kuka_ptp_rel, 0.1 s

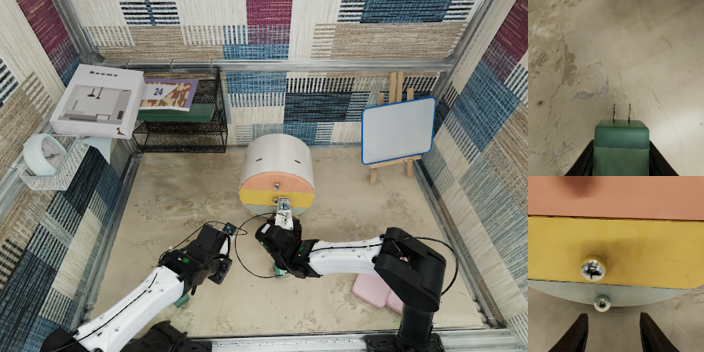R joints 58 108 60 9 53 34, 350 3 108, 92 -2 -39, -3 -100 -1, 49. L joints -31 59 35 -37 -8 3, 226 193 82, 46 -13 -88, -51 -85 -14, 41. Camera -117 74 885, 63 -2 -77, -3 -100 0

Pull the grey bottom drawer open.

R: PTP_REL {A1 0.18, A2 1.43, A3 1.02, A4 -0.16, A5 0.74, A6 0.72}
L: PTP_REL {A1 2.64, A2 1.03, A3 1.03, A4 -0.29, A5 2.75, A6 5.55}
L: GRIP(30.7)
